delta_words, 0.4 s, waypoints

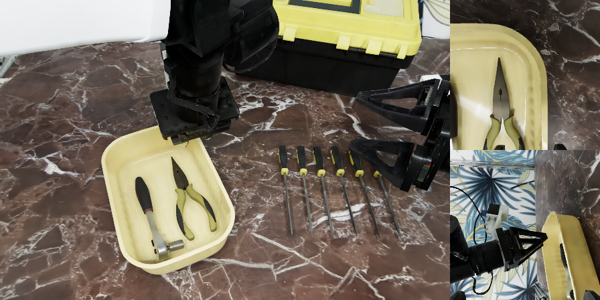R 170 298 278, -83 16 53, 17 99 -3, 81. L -51 367 324, -10 96 25, 93 1 36, 35. Camera 481, -1 78 63, 100 1 0

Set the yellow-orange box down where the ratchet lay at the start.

R right 0 tipaway 0 open 1 L right 33 up 2 near 19 tipnear 4 ccw 1 tipleft 7 open 1
